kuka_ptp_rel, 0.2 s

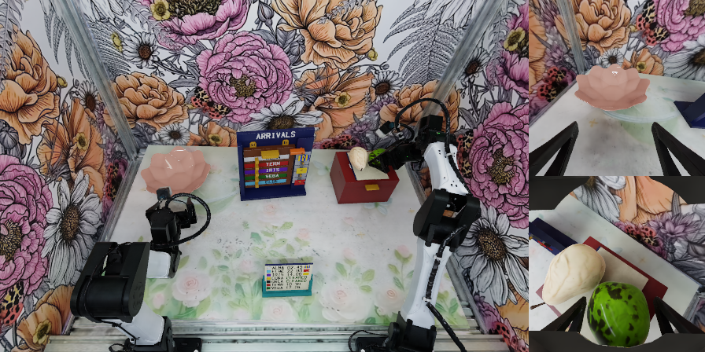R joints -16 138 135 -59 -35 -48, 565 -364 166, 53 44 -72, 65 -76 1, 92. L joints 0 91 21 55 -8 -4, 398 327 118, 96 14 -25, 16 -99 3, 92. Camera -140 58 887, 65 -2 -76, -1 -100 2

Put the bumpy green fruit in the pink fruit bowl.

R: PTP_REL {A1 0.02, A2 -0.03, A3 -0.14, A4 0.17, A5 0.13, A6 0.07}
R: GRIP(87.4)
